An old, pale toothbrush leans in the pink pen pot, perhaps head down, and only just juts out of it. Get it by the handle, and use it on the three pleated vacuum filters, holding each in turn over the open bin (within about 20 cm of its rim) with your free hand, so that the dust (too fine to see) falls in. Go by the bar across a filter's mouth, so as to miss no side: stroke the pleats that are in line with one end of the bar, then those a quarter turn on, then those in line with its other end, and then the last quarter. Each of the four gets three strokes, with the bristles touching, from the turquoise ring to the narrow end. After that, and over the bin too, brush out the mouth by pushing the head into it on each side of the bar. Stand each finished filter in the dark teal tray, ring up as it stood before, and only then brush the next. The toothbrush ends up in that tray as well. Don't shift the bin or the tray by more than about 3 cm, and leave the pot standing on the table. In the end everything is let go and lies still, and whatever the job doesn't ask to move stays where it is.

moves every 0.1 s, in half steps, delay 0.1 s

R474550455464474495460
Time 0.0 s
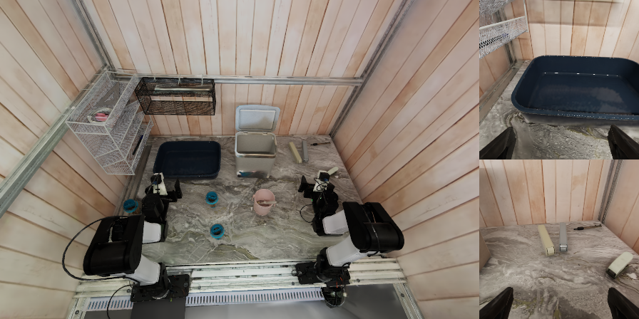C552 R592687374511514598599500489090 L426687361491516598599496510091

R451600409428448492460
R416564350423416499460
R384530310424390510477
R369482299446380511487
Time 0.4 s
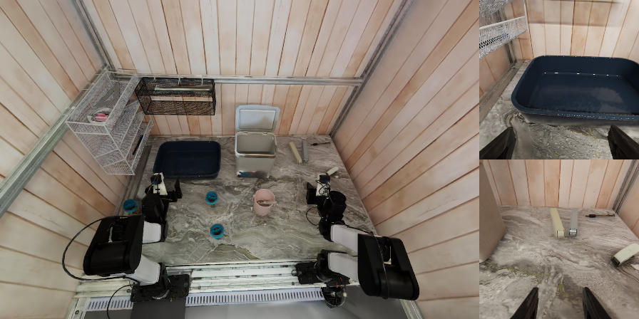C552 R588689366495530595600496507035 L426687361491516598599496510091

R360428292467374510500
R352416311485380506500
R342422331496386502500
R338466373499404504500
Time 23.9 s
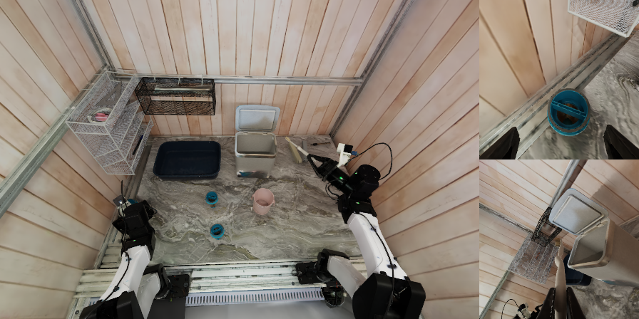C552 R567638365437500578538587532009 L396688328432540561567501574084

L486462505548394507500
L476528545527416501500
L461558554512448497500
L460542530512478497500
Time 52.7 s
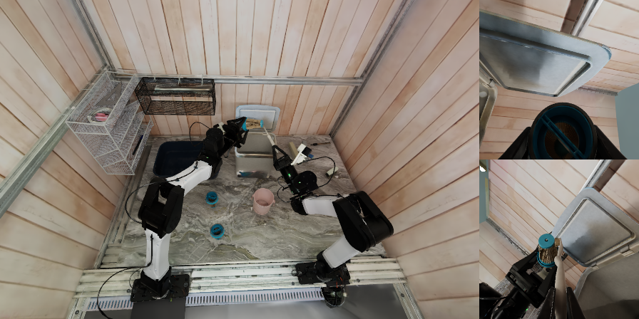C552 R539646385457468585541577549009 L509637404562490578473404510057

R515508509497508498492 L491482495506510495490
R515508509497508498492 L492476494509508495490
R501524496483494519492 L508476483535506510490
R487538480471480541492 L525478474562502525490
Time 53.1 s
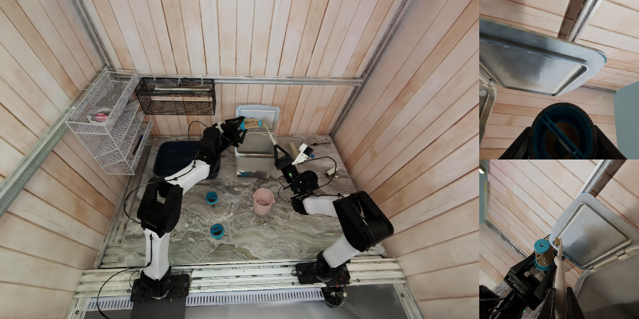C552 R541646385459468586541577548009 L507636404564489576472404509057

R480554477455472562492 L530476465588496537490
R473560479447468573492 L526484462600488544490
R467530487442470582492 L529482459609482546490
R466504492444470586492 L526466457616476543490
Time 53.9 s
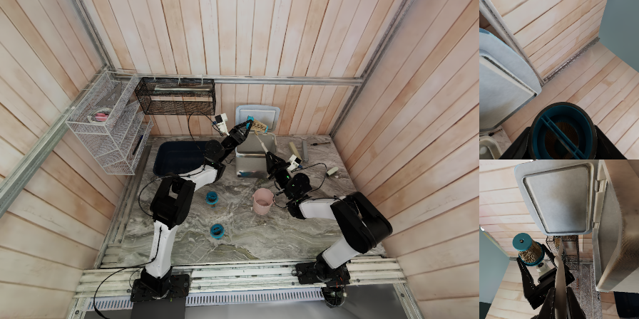C552 R531655381455481587476597508009 L514632398566454559509427433057

R488474483484490528492 L507496488537488514490
R499486492495496509492 L497506500511494506490
R501494496 L496508502
R501494496 L498508503
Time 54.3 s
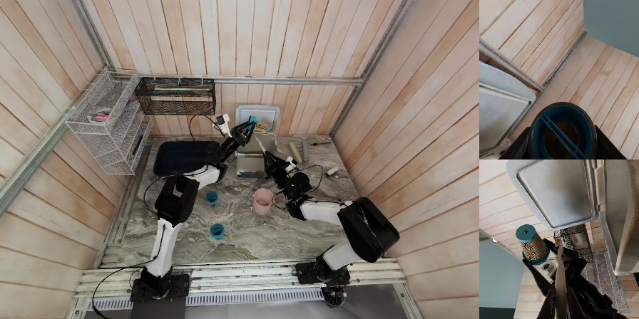C552 R529651379453482587463593500009 L515631397566448554516440421057

R501494496 L500508500
R501494496 L500508500
R501494496 L501508498
R501494496 L501508498
R501494496 L501508498
R501494496 L500508500
R500494497 L500508500
L500506500
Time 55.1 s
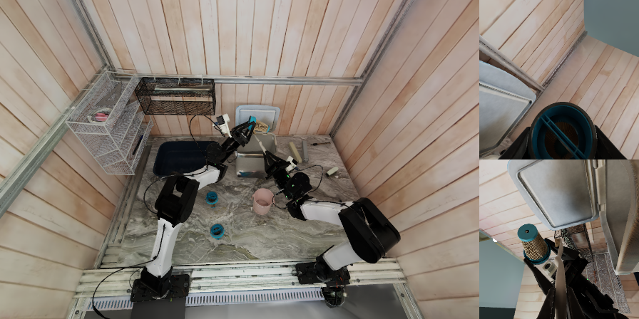C552 R529651379453481586462593500009 L515631397566448554517440422057

hold
hold
hold
hold
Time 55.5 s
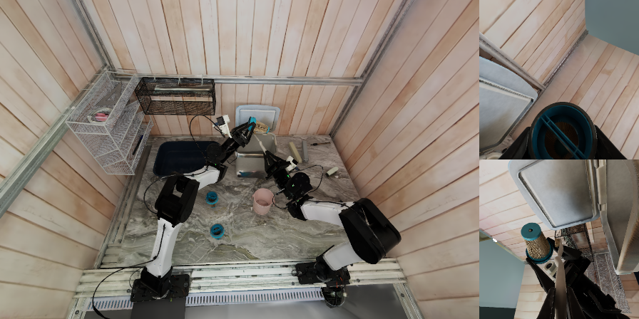C552 R529651379453481586463593500009 L515632397566448554517440422057

hold
R505478496507502508492 L511512496507500513490
R512458494513504515492 L523524493514498528490
R516472499510506510492 L504516498511500519490
R518490506502506504492 L481500505504502505490
R521498511499508502492 L460494512498504496490
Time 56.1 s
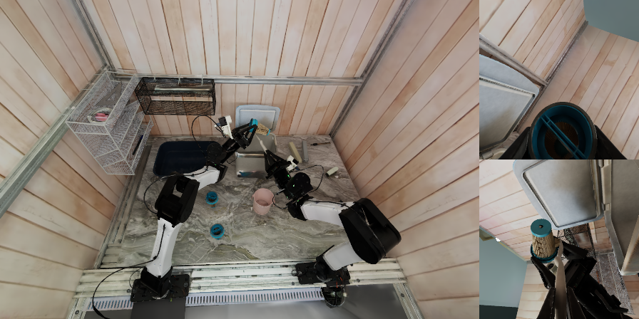C552 R529650379454480586461592501009 L517634396570451552522445419057

R521502511499508502492 L445492519495504494490
R521498511500508500492 L444490520496500492490
R518496509502506501492 L452490516496500492490
R506504505501504496492 L468484508495498486490
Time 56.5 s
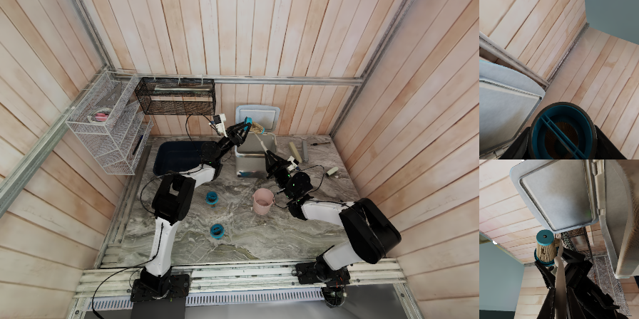C552 R531651380455483588463593499009 L510634399570451552521444420057

R497510500499500492492 L482482504493498482490
R486512495499498489492 L501480496495498484490
R482512491499494489492 L517478488498498483490
R481496488505494496492 L535484481502498491490
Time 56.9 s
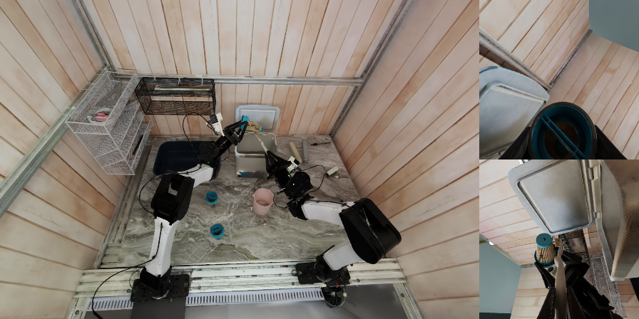C552 R531653380455484588465594499009 L508634400568451555520441422057

R481480485509492505492 L551492476502498497490
R487468485511494511492 L552500475505500506490
R494458485512496517492 L546508480507500513490
R505460491511500519492 L515510497507498513490
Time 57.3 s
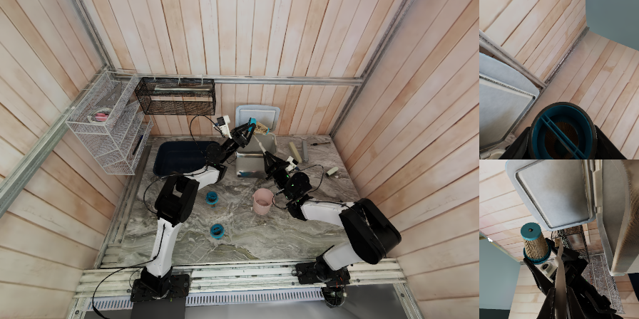C552 R529652379453483587465594500009 L516634396568450554519441421057

R514462498511502519492 L491508508507498513490
R519480505504504511492 L477498507506500505490
R520492510501506506492 L471490508501502498490
R521496511500508503492 L457488513499502494490
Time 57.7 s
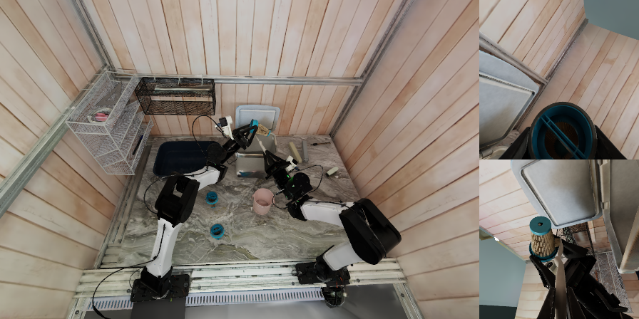C552 R529650378453480586462593501009 L517635396571452552522445419057

R526498515500510503492 L445486519496502492490
R523498513502508501492 L443486519496502492490
R520498510502506501492 L448486518496500492490
R508502506500504497492 L466482512495498486490
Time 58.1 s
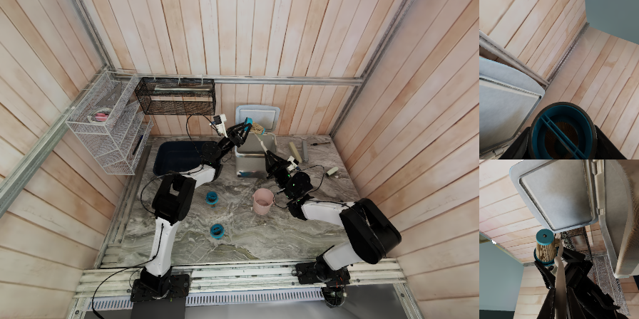C552 R530651380455483587463593499009 L511635398570452552521444420057

R499510502499500492492 L481478505493498482490
R488510496500498490492 L501478496496498482490
R480510490500496490492 L517476488498498483490
R481496488504494498492 L535484481502498491490
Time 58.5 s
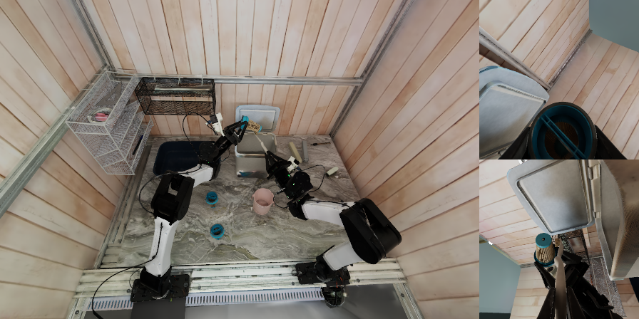C552 R531653380455485588466594499009 L508634400567450555520440422057

R481480485508494503492 L551492476503498500490
R490468487511496511492 L551500476507500508490
R497458488512496517492 L546508480507500513490
R508456493513500520492 L515508497507498513490
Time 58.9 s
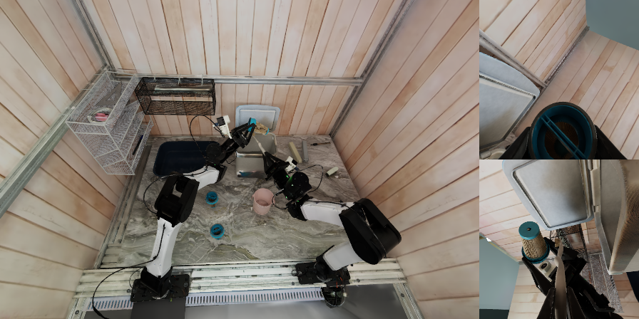C552 R528652379453484587466594499009 L516634397568450554519442421057

R515460497511502519492 L492508507507496513490
R519478505506506512492 L478498509505500504490
R523492510501508506492 L472490506502502497490
R523496513500508503492 L457488513499504494490
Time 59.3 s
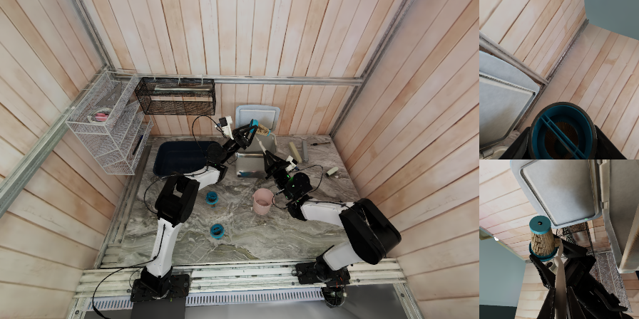C552 R529650378453480586462593500009 L517635396570452552522445419057

R526500515499510502492 L445486519496504492490
R523498513499508502492 L444486520496502492490
R518496509502506501492 L451486518496500492490
R508502506500504497492 L468482508497500488490
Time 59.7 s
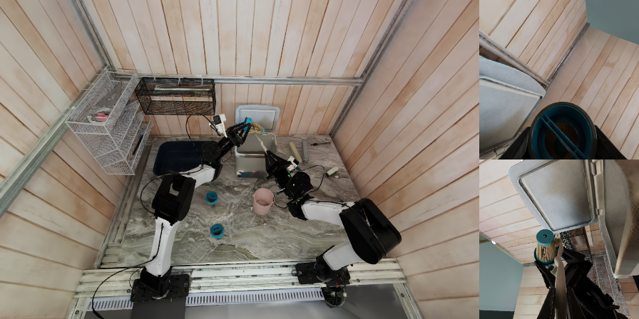C552 R530651380455483587463593499009 L511635399570452552521444420057

R497508500500500493492 L483476502496500482490
R497510500500500490492 L487476500496500482490
R497510500500500490492 L487474500496498482490
R506524472503500487492 L491480498500498487490
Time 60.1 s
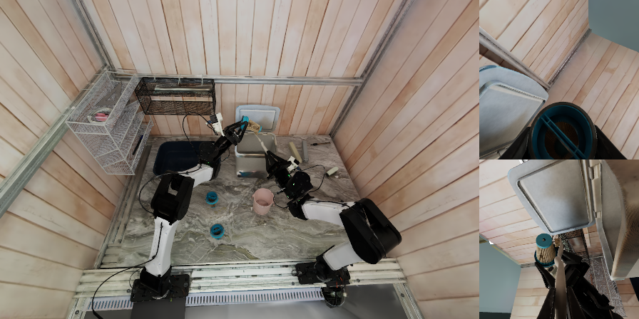C552 R531653380455485588466594499009 L508634400568451554519440422057

R517534442505500484492 L494486498500500493490
R525562441503490437492 L505510506506472525490
R526572457503480394492 L513534515509446557490
R527546481509468373492 L521548511515430592490
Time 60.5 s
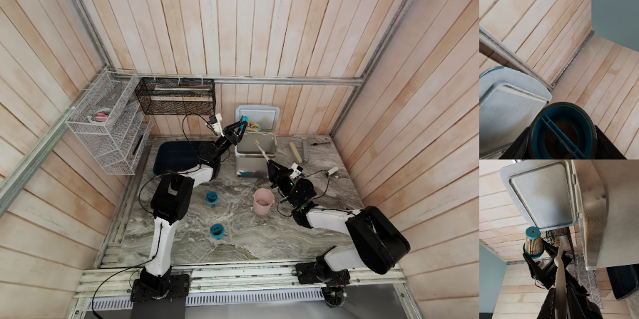C552 R534659373451493587482598498009 L507636401566454559527441424057

R527542491509460366492 L524540501521428614490
R520526497513450371492 L519516492528440625490
R516518492515442378492 L512508491528448628490
R519522492516432387492 L505520491523462631490
